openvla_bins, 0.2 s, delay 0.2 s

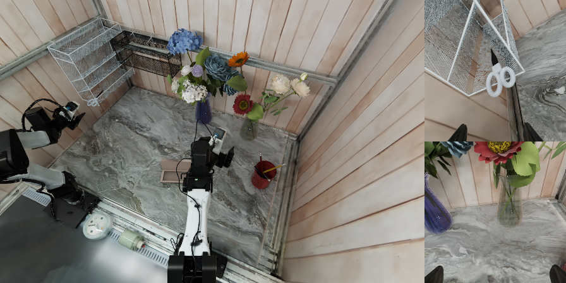R 35 10 752, 43 -49 75, 88 43 -22, 94. L -670 -153 947, 20 -61 76, 72 62 31, 50. Camera 860, 1 -58 -82

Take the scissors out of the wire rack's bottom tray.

128 128 128 128 128 128 255 128 128 128 128 128 128 136
